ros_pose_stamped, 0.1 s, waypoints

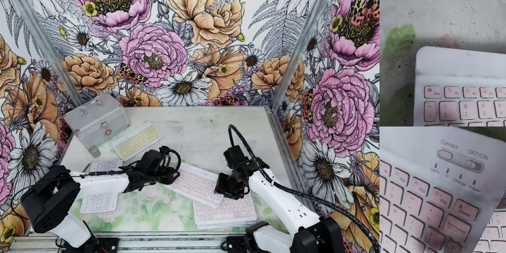R 170 -189 103, 7 33 -94, -23 -91 -34, 40. L 273 2 67, 40 -59 -70, -42 -80 43, 41. Camera -147 -66 877, 65 0 -76, -1 -100 0
right_pose: {position: {x: 0.1704, y: -0.1889, z: 0.1031}, orientation: {x: -0.978, y: 0.118, z: -0.013, w: 0.171}}
right_gripper: {position: 0.0396}
left_pose: {position: {x: 0.2726, y: 0.0021, z: 0.0675}, orientation: {x: 0.911, y: -0.149, z: 0.265, w: 0.280}}
left_gripper: {position: 0.0413}

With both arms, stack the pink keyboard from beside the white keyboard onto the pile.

right_pose: {position: {x: 0.1853, y: -0.1774, z: 0.1181}, orientation: {x: -0.971, y: 0.096, z: -0.054, w: 0.214}}
right_gripper: {position: 0.0397}
left_pose: {position: {x: 0.2985, y: -0.0245, z: 0.1273}, orientation: {x: 0.870, y: -0.149, z: 0.334, w: 0.331}}
left_gripper: {position: 0.0398}
